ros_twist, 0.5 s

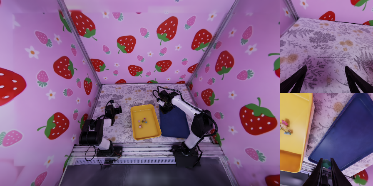R 286 -167 123, -1 1 -100, 50 -87 -1, 20. L 383 305 64, 86 1 -51, 5 -100 7, 93. Camera -105 60 889, 63 0 -78, -1 -100 0

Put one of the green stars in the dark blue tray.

right_twist: {linear: {x: 0.076, y: -0.175, z: -0.009}, angular: {x: 0.01, y: 0.00, z: -0.02}}
right_gripper: {position: 0.017}
left_twist: {linear: {x: 0.000, y: 0.000, z: 0.000}, angular: {x: 0.00, y: 0.00, z: 0.00}}
left_gripper: {position: 0.093}
